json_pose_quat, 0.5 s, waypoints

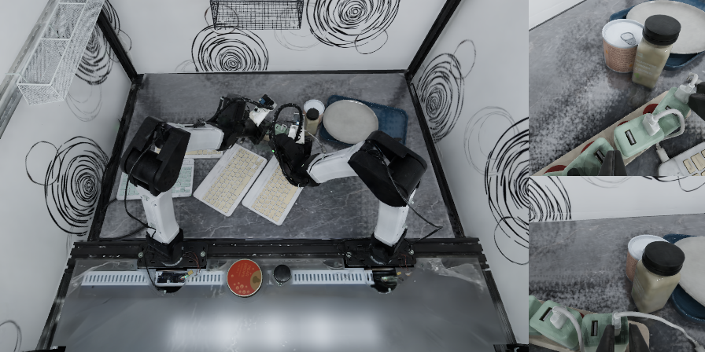R 377 -76 94, 93 -16 -35, -16 -99 1, 14. L 412 15 92, 49 -69 -54, -81 -58 0, 0. Camera -168 28 854, 45 0 -89, -1 -100 -1
{"right": {"position": [0.377, -0.076, 0.094], "rotation": [0.052, 0.818, -0.063, 0.570], "gripper": 0.014}, "left": {"position": [0.412, 0.015, 0.092], "rotation": [0.221, 0.780, -0.402, 0.425], "gripper": 0.000}}

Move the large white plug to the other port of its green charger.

{"right": {"position": [0.384, -0.071, 0.095], "rotation": [0.040, 0.817, -0.063, 0.571], "gripper": 0.000}, "left": {"position": [0.413, 0.014, 0.085], "rotation": [0.221, 0.785, -0.401, 0.416]}}
